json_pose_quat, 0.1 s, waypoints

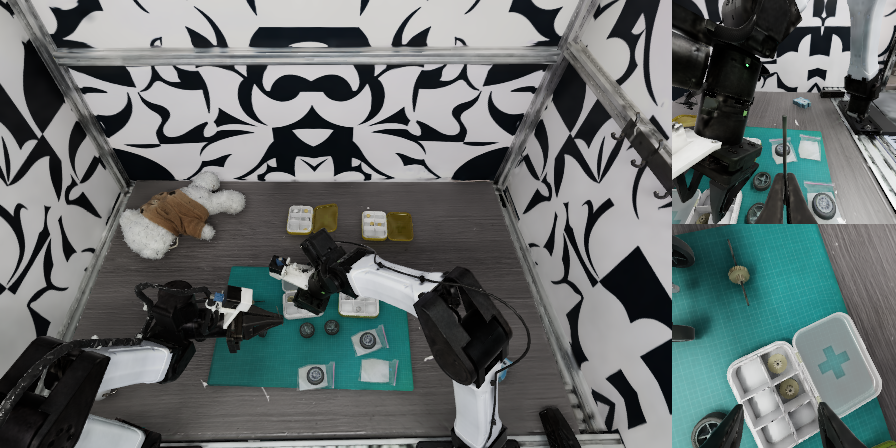R 337 21 65, 24 45 -86, 94 -33 9, 50. L 226 65 167, 7 -100 -7, -100 -7 0, 1. Camera -109 -33 892, 62 -3 -79, -2 -100 2
{"right": {"position": [0.337, 0.021, 0.065], "rotation": [0.114, -0.781, -0.567, -0.235], "gripper": 0.050}, "left": {"position": [0.226, 0.065, 0.167], "rotation": [0.466, 0.536, -0.498, 0.498], "gripper": 0.001}}

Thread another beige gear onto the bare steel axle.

{"right": {"position": [0.343, 0.041, 0.064], "rotation": [0.123, -0.684, -0.707, -0.130]}, "left": {"position": [0.225, 0.064, 0.166], "rotation": [0.466, 0.534, -0.498, 0.500], "gripper": 0.000}}
